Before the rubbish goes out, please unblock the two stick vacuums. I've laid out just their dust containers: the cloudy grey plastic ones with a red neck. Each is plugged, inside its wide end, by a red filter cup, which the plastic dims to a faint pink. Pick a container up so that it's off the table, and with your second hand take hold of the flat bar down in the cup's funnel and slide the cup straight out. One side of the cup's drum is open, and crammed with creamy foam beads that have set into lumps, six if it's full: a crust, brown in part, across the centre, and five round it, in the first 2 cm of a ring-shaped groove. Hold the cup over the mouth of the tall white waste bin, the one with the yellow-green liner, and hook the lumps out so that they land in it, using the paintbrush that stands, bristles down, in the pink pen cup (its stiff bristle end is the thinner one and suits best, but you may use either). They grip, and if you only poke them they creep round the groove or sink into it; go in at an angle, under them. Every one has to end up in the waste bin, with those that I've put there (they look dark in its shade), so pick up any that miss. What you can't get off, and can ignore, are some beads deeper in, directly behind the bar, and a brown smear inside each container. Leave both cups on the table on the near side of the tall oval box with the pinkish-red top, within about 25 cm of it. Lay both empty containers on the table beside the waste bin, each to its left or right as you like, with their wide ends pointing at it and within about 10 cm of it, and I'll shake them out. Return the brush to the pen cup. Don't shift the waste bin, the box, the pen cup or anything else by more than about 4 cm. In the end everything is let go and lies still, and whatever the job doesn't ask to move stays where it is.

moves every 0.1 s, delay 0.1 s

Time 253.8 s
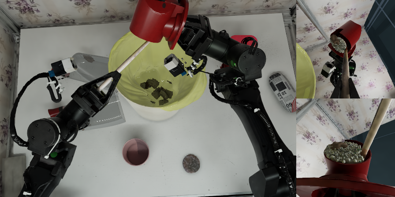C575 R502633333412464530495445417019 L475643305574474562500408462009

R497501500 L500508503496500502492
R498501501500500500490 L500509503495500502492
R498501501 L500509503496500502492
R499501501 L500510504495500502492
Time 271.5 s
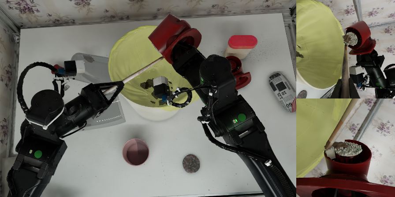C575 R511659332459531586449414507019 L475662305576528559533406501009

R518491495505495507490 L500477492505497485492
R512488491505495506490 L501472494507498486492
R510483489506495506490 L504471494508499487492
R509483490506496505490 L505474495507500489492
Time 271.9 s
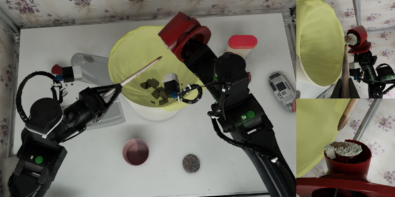C575 R517660334457529586452412505019 L473661304575522562525403504009

R511487491505496504490 L507478494506500490492
R512490492504497504490 L507479493506501490492
R512492492503497504490 L507479492506501490492
R512492491503498503490 L506479492506501490492
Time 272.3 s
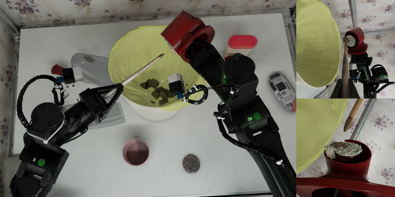C575 R519659333454525585455411502019 L475660303576518563520402504009

R509491491503498503490 L505479493506501492492
R506490491503498502490 L504480494506501493492
R504490492503498502490 L503481495506501494492
R504491493503499502490 L502482495506502495492
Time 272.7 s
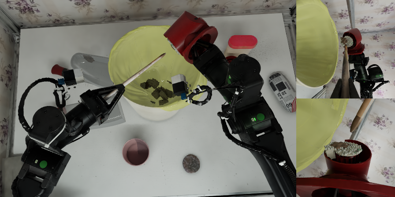C575 R521659333453525585456410501019 L476659302576515564516401504009

R505491493503499502490 L502483495506502495492
R505492493503500502490 L502484495506502495492
R504492494 L502485495505502496492
R502493496 L502489497504502497492
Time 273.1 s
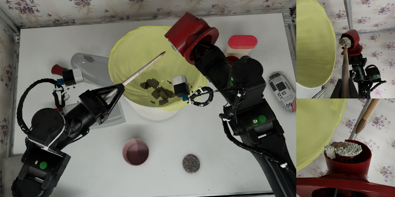C575 R521658332452523585457410500019 L476657302576512564514401501009

R501497499 L502493498502501498492
R501502501 L502497499
R501504501 L502500499
R500504501
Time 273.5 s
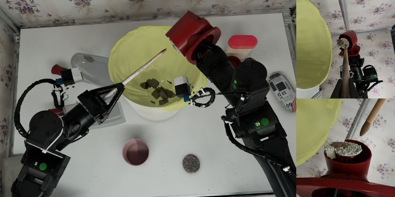C575 R522656331452520585458409498019 L476654302576508564512401498009

R499503501
R500502501
R499502501
R499502501
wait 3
R499507505493502496490 L500505502501498507492
R499511510487504493490 L499508503503495513492
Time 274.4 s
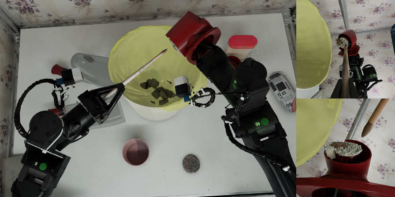C575 R522656331452521585458409499019 L476655301577508564512401498009

R498509515484506490490 L502506503505493518492
R496510515483506489490 L503501504507492520492
R495513509485505489490 L504497504508493518492
R496516504487504490490 L503501505506493515492
